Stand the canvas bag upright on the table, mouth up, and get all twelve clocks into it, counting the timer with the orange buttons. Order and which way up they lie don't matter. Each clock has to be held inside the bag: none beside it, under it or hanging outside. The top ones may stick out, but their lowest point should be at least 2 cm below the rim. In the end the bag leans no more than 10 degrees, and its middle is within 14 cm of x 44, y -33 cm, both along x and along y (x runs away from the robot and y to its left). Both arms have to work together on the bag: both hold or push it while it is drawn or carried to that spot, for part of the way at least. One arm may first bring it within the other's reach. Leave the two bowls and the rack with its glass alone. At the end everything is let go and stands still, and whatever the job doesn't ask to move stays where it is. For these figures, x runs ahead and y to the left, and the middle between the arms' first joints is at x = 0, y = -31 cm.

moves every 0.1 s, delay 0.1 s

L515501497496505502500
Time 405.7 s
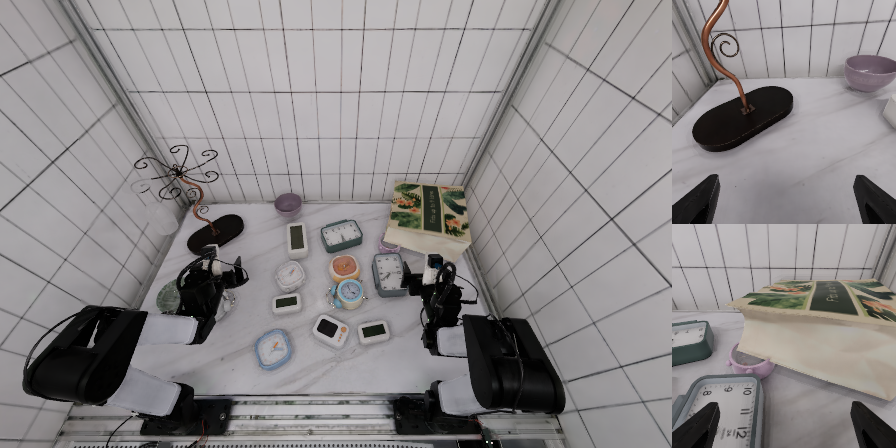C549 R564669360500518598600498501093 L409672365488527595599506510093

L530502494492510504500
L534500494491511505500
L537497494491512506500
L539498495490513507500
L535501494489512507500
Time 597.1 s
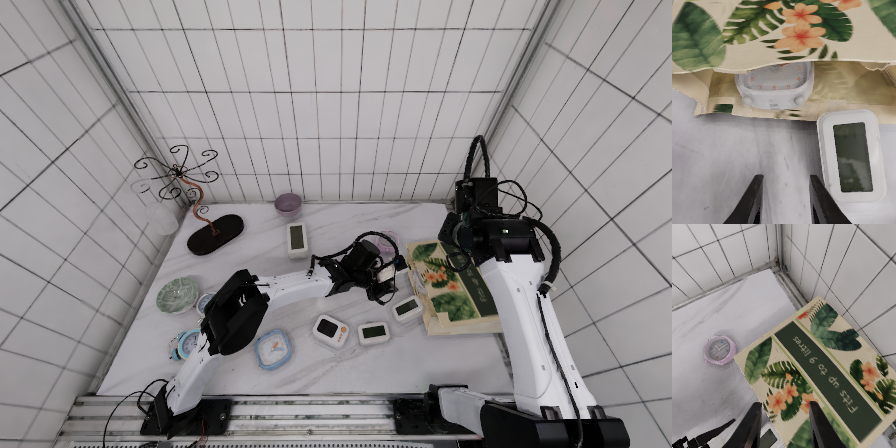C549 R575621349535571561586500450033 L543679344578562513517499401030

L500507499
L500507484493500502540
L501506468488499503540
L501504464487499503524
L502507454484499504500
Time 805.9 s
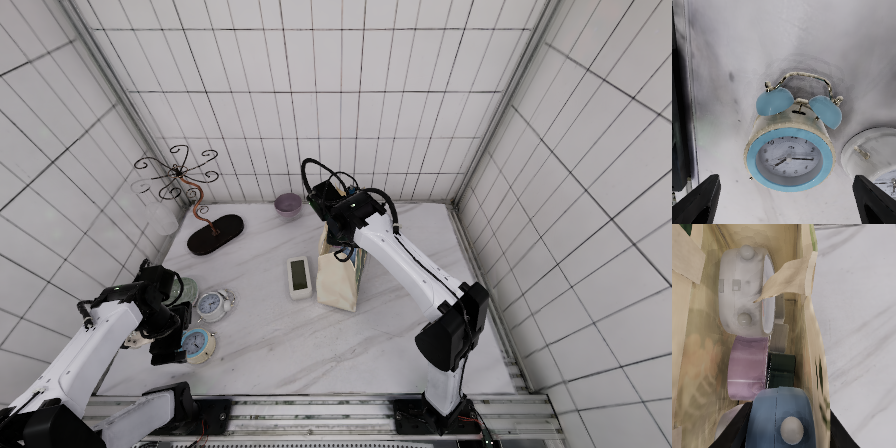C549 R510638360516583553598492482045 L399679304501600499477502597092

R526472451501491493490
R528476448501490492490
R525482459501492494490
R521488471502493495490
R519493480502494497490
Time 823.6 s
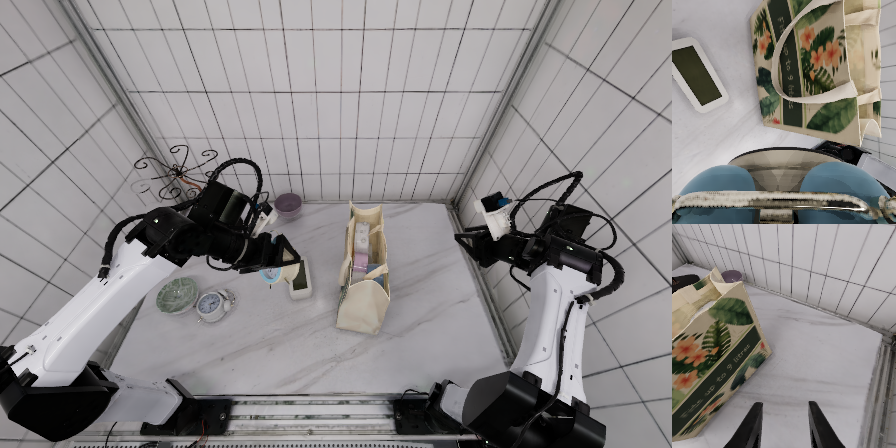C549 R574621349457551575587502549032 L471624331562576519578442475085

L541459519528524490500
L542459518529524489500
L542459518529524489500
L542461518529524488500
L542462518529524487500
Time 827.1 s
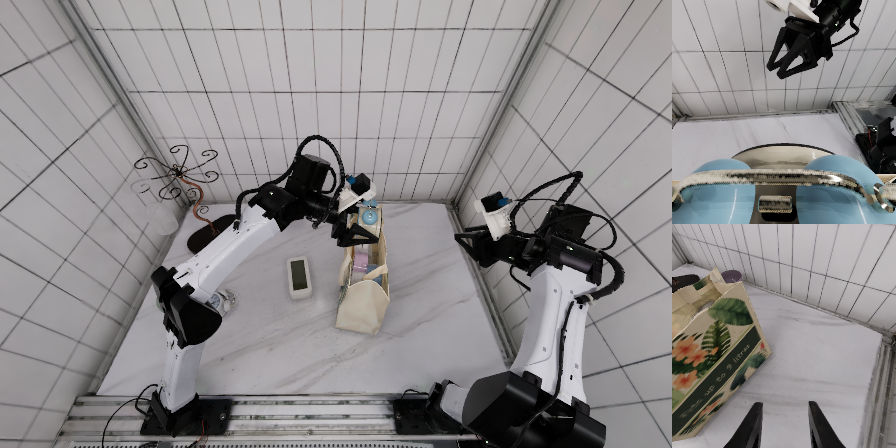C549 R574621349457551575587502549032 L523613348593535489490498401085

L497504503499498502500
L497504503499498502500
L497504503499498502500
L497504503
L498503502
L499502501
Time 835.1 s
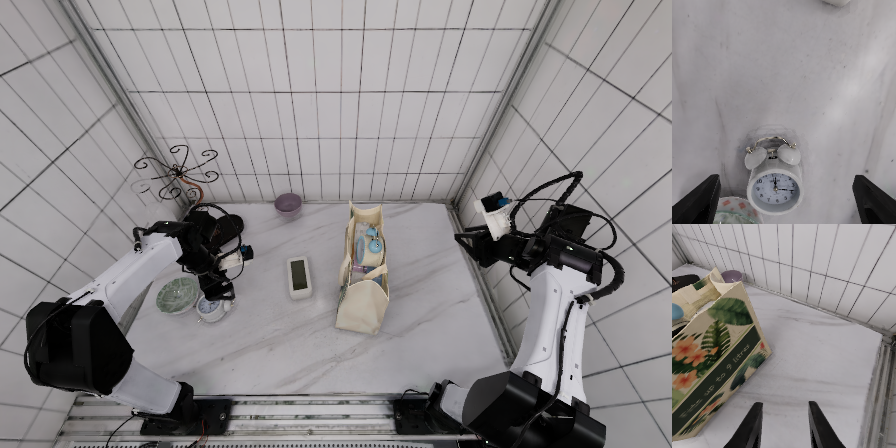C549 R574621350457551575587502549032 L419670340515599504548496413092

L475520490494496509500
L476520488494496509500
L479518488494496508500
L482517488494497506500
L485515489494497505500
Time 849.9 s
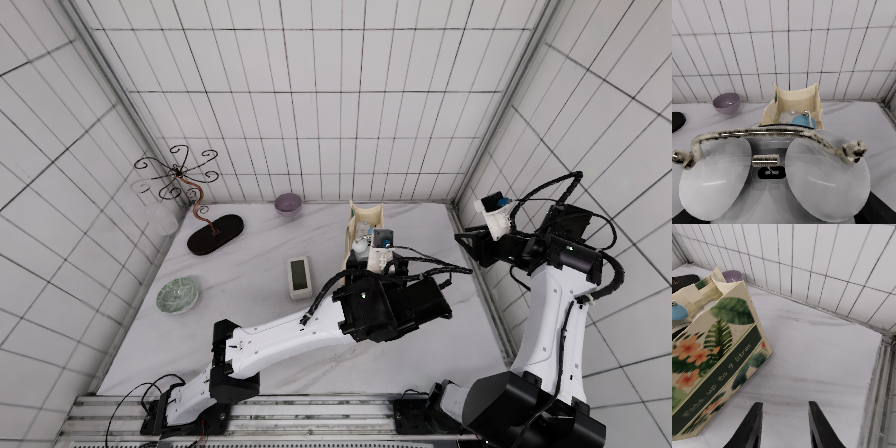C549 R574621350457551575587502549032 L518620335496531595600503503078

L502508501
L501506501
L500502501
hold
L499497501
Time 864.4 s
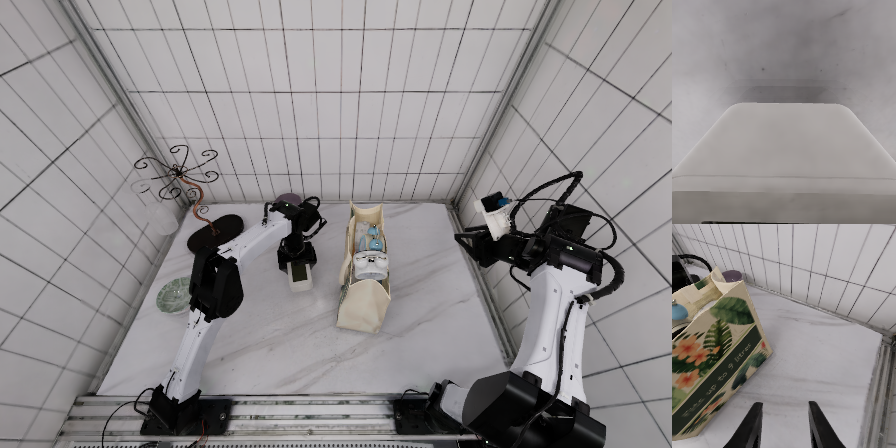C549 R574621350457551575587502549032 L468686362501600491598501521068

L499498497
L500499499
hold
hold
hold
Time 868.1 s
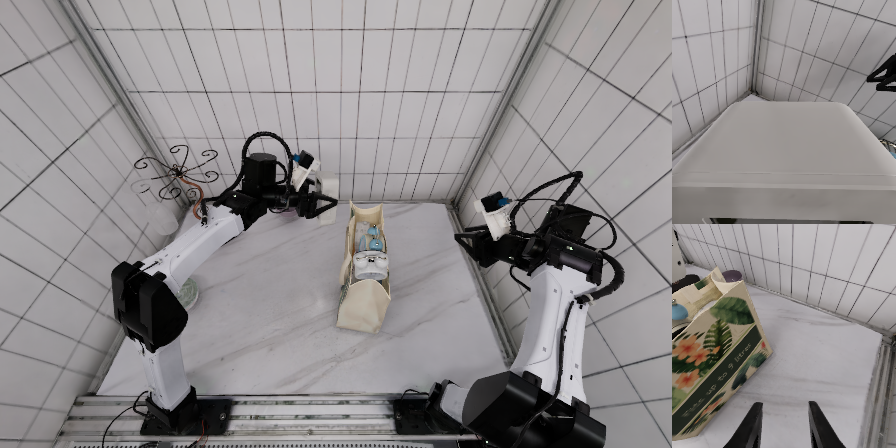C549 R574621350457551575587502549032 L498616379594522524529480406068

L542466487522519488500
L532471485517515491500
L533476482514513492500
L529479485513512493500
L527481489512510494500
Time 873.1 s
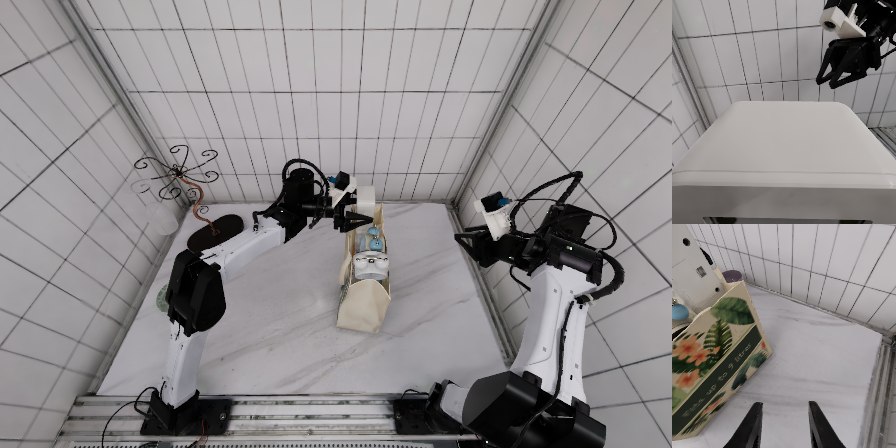C549 R574621350457551575587502549032 L522621369600505498497508400068

L500503499498498502500
L499503499498498502500
L499503499498498502506
L500503499498499502500
L500502500
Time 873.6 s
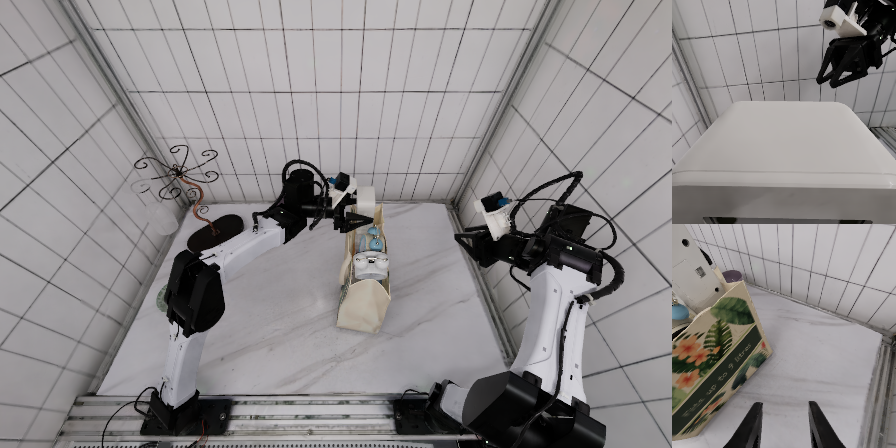C549 R574621350457551575587502549032 L522621369600506499498509400068

L499502500
L499502500
L500502500
hold
L499502500498500501515
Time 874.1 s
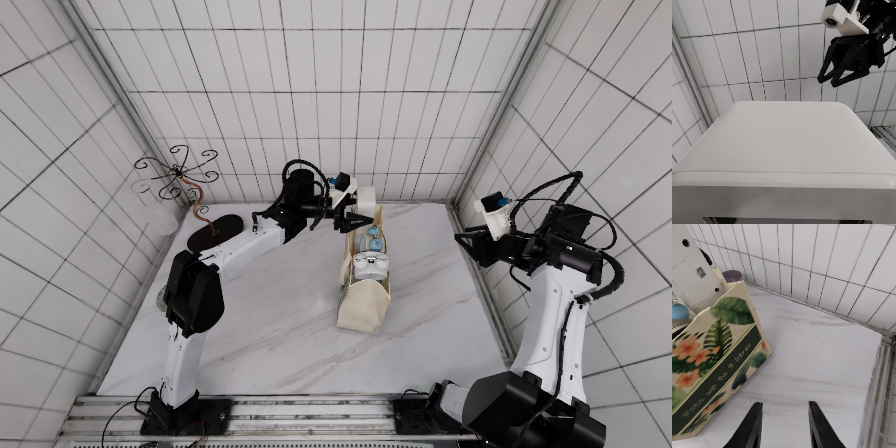C549 R574621350457551575587502549032 L522622369600506499499509400068

L499502501498500501515
L500500501500500500509
L500495501502500498500
L500493501503500497500
L500493501504500497500
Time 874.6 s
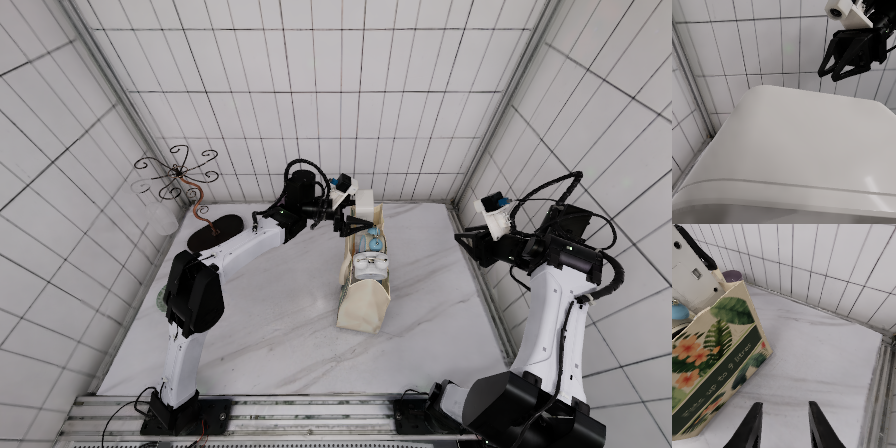C549 R574621350457551575587502549032 L522624369600510499499504400082

L501494501504500497500
L501496500503500498500
hold
hold
hold
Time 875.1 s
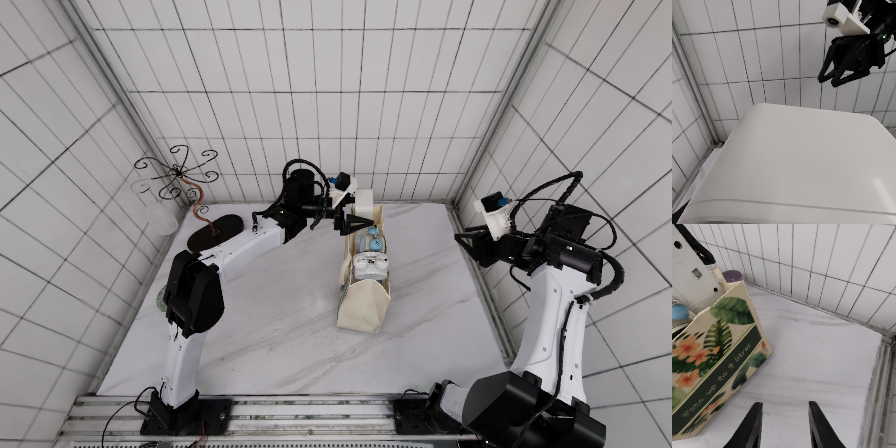C549 R574621350457551575587502549032 L522621369600507500499508400082

L500502500
L500503500
L500503500
L500503500
L500503500
L499502500
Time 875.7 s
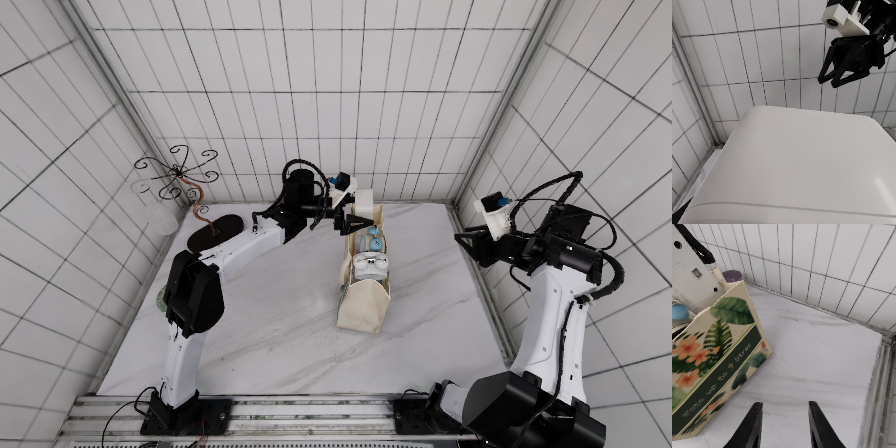C549 R574621350457551575587502549032 L522622369600506499499508400082

L499502501
hold
hold
hold
L500500500499500501510
L500500500499500501510
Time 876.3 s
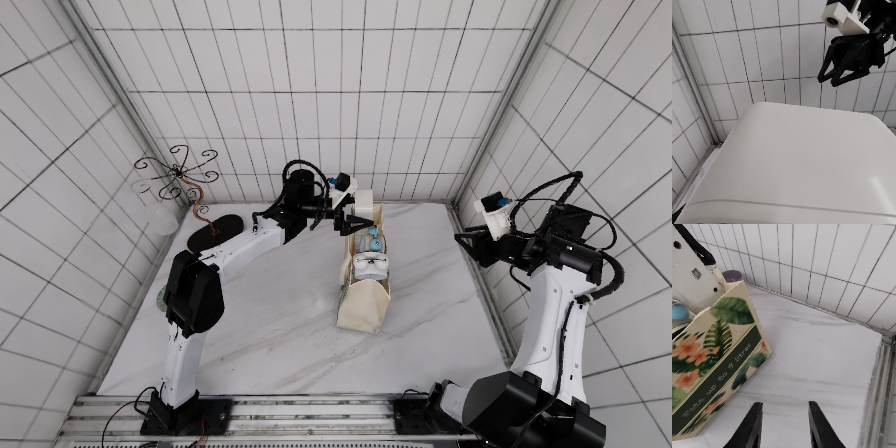C549 R574621350457551575587502549032 L522622369600507499499507400085

L500500500500500500505
L500498500
L500497500
L500497500
L500497500
L500497500
L492497500
L483496499
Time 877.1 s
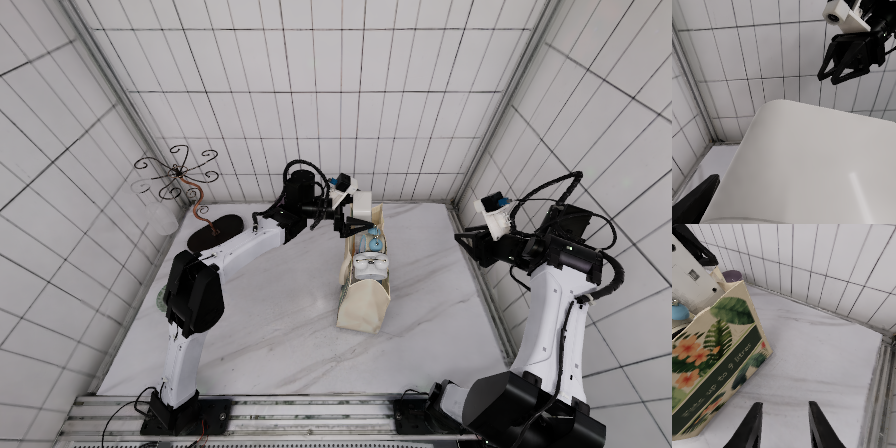C549 R574621350457551575587502549032 L522623369600508499499506400092

L472495497
L463490498
L455484499502500499500
L452481497
L461484494502502500500
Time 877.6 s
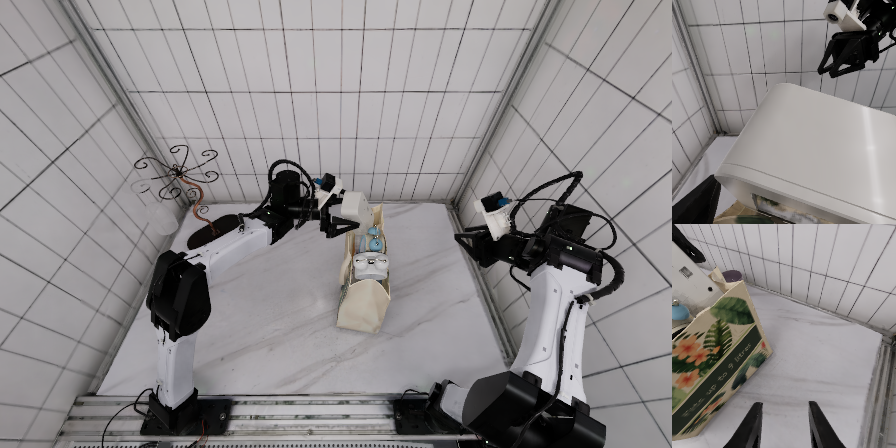C549 R574621350457551575587502549032 L511623370600508501501504400092

L462485493500502503500
L462487492497502507500
L459489492495501509500
L466488493496501508500
L471488491496502507500
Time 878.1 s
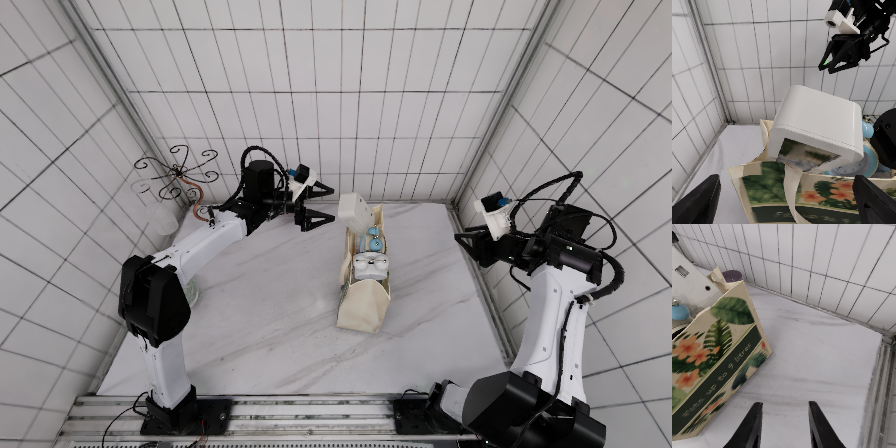C549 R574621350457551575587502549032 L494617372599515505504503400092

L476490488496503506500
L478493488495503506500
L478493489495502505500
L481492489496502504500
L485493489496503503500
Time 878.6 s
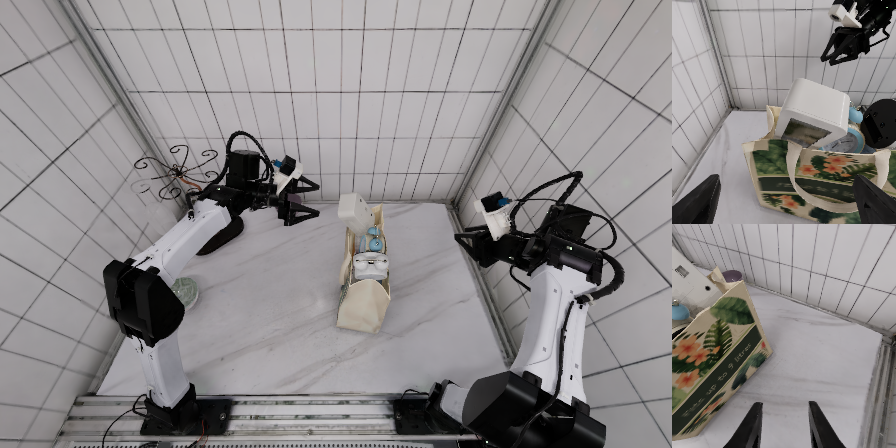C549 R574621350457551575587502549032 L487615372597522505506500400092

L488493489497503502500
L489493490497503502500
L489496492497503502500
L489496493497503502500
L491500494496503501500
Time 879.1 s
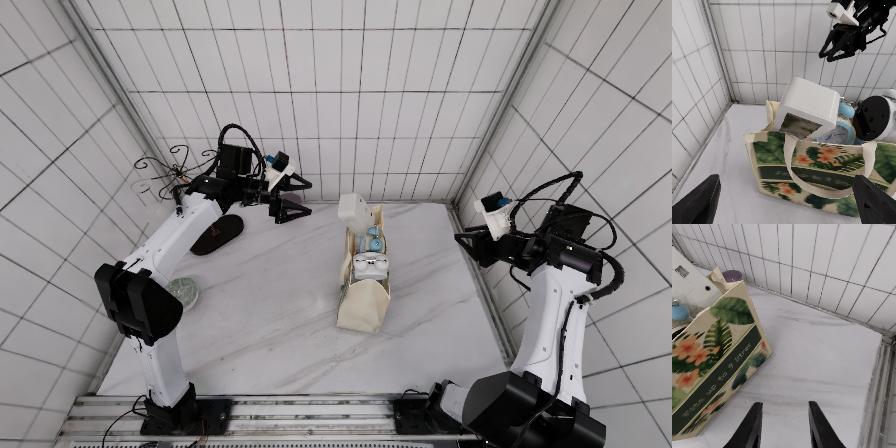C549 R574621350457551575587502549032 L482611370596526506506501400092

L495505496495503500500
L498509496495503500500
L500507497495503499500
L500507498496503499500
L500507498496503499500
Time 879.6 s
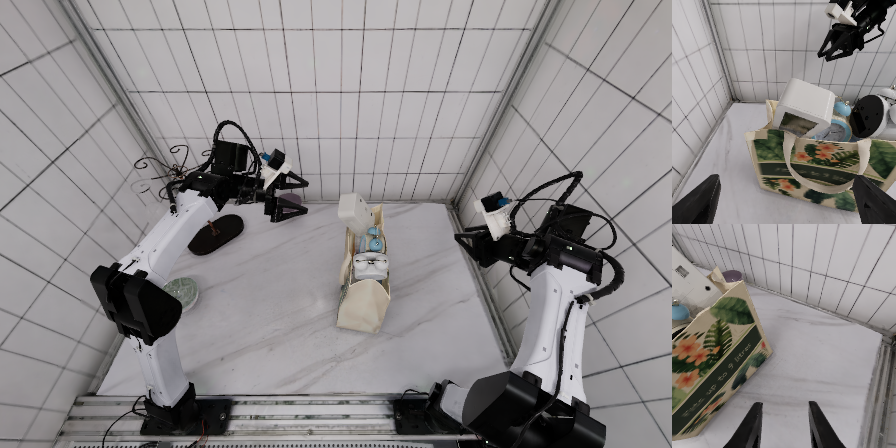C549 R574621350457551575587502549032 L481611370596527506506500400092

L500507499496502499500
L500506500497501500500
L500505500
L500504500
L500502500
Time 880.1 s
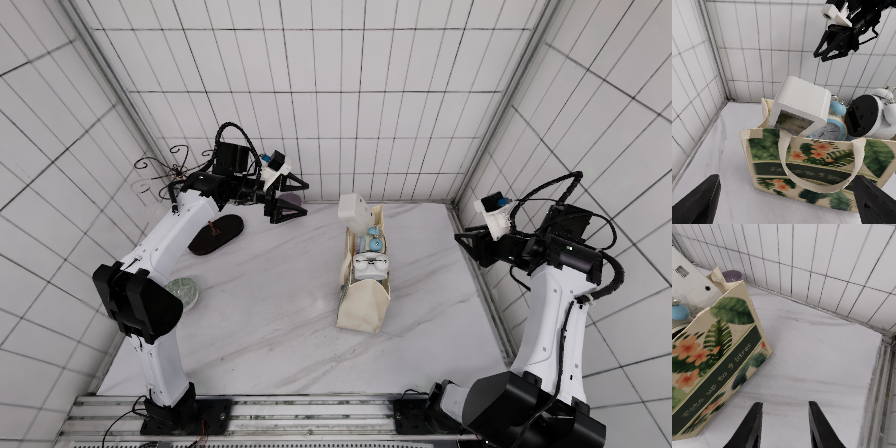C549 R574621350457551575587502549032 L481612369596526503504497400092

hold
hold
hold
hold
hold
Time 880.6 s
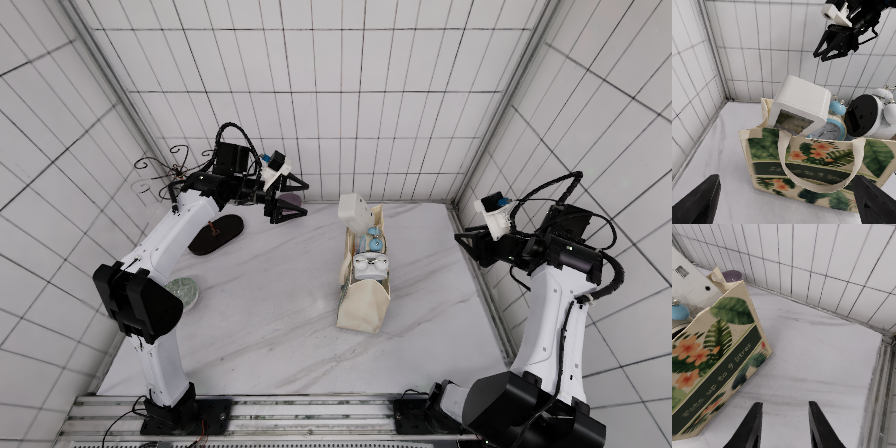C549 R574621350457551575587502549032 L481612369596526503504497400092

hold
hold
hold
hold
hold
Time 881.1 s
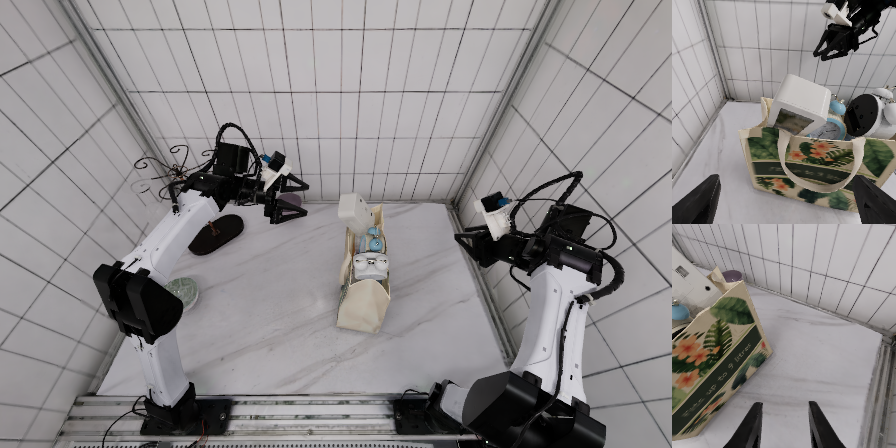C549 R574621350457551575587502549032 L481612369596526503504497400092

hold
hold
hold
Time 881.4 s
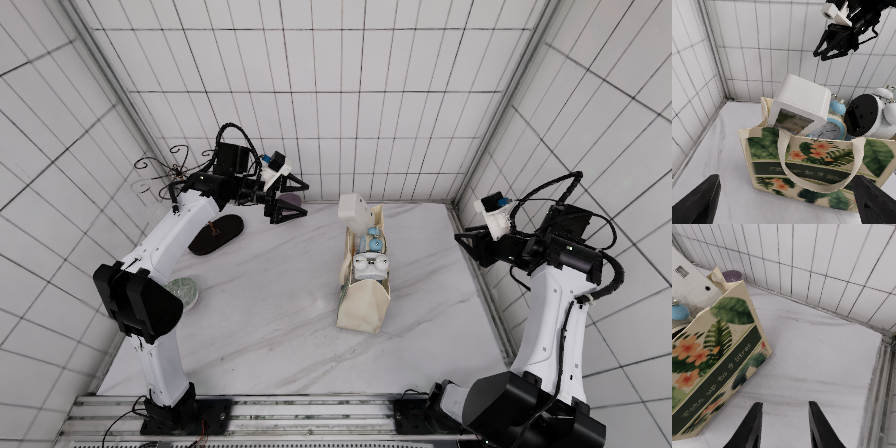C549 R574621350457551575587502549032 L481612369596526503504497400092

hold
hold
hold
hold
hold
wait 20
done
